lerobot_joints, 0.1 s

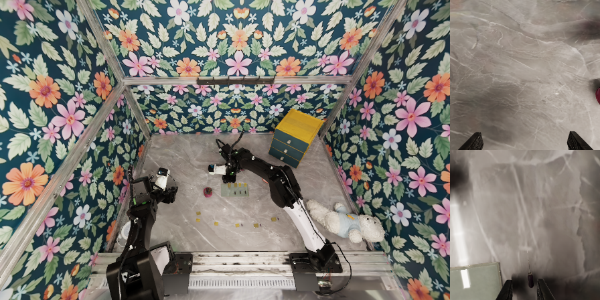R joints 40 144 124 -57 -13 -42, 392 66 16, 1 31 -95, 99 -12 -3, 20. L joints 18 59 30 -16 26 23, 294 329 124, 73 -20 -65, -26 -97 0, 69. Camera -113 62 906, 63 0 -78, 0 -100 -1
{"right_j1.pos": 39.7, "right_j2.pos": 144.4, "right_j3.pos": 124.0, "right_j4.pos": -57.2, "right_j5.pos": -12.7, "right_j6.pos": -42.4, "right_grip.pos": 22, "left_j1.pos": 18.3, "left_j2.pos": 59.3, "left_j3.pos": 29.6, "left_j4.pos": -15.7, "left_j5.pos": 25.9, "left_j6.pos": 23.1, "left_grip.pos": 75}

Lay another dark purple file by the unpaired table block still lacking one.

{"right_j1.pos": 39.8, "right_j2.pos": 144.0, "right_j3.pos": 123.6, "right_j4.pos": -55.1, "right_j5.pos": -12.5, "right_j6.pos": -41.8, "right_grip.pos": 21, "left_j1.pos": 18.3, "left_j2.pos": 59.3, "left_j3.pos": 29.6, "left_j4.pos": -15.7, "left_j5.pos": 25.9, "left_j6.pos": 23.1, "left_grip.pos": 76}
